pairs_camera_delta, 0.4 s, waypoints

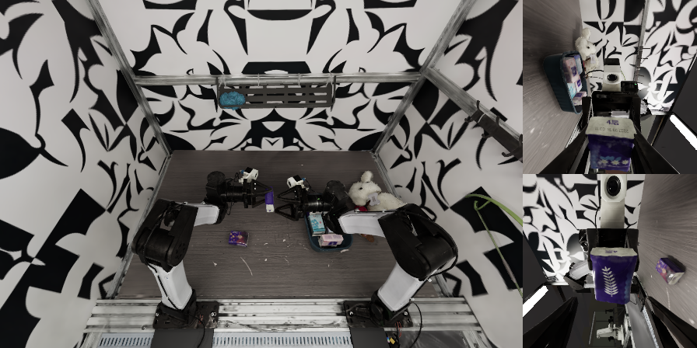R 60 103 688, -100 2 -2, 0 62 78, 84. L 26 71 717, 100 0 0, 0 -63 -78, 41. Camera 801, 0 -63 -78

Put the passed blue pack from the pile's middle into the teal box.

R: position x=-32 y=-4 z=+6 rotation rx=-0.5 ry=+1.3 rz=+0.6 grip=-5 | L: rotation rx=+0.1 ry=+0.1 rz=-0.1 grip=-10
